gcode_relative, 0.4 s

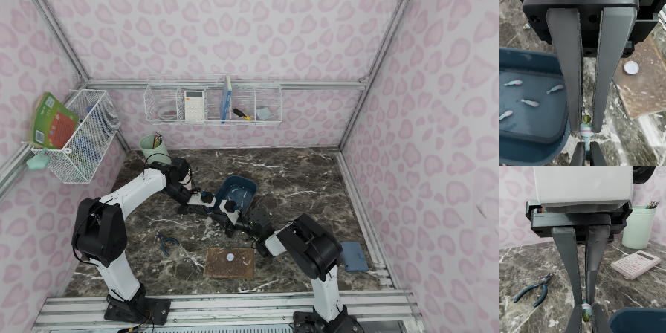R 295 89 134, 27 96 -2, 96 -27 -3, 10. L 302 122 127, -14 -63 -76, -98 22 0, 7. Camera -91 -70 877, 64 5 -76, 7 -100 0

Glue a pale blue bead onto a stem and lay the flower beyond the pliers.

T1 G91 G1 X-4.7 Y7.4 Z-11.5 A-1.8 B2.3 C1.0 S0.0
T2 G91 G1 X-8.3 Y-20.4 Z16.5 A-6.0 B1.0 C-1.5 S0.0
